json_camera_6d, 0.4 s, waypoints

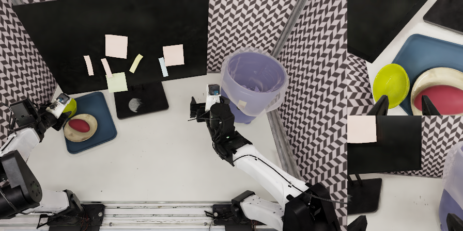R 120 -64 776, -13 -69 72, 99 -11 8, 92. L -457 -23 866, 12 -37 92, 78 61 15, 41. Camera 861, 1 -55 -84
{"right": {"position": [0.120, -0.064, 0.776], "rotation": [-0.022, -0.720, -0.694, 0.991, -0.109, 0.081], "gripper": 0.092}, "left": {"position": [-0.457, -0.023, 0.866], "rotation": [0.617, -0.697, -0.366, 0.778, 0.611, 0.147], "gripper": 0.041}}

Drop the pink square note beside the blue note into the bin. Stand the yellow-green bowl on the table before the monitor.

{"right": {"position": [0.054, -0.112, 0.733], "rotation": [-0.059, -0.765, -0.642, 0.972, -0.190, 0.137], "gripper": 0.092}, "left": {"position": [-0.485, -0.019, 0.861], "rotation": [0.897, -0.415, -0.154, 0.413, 0.910, -0.044], "gripper": 0.040}}
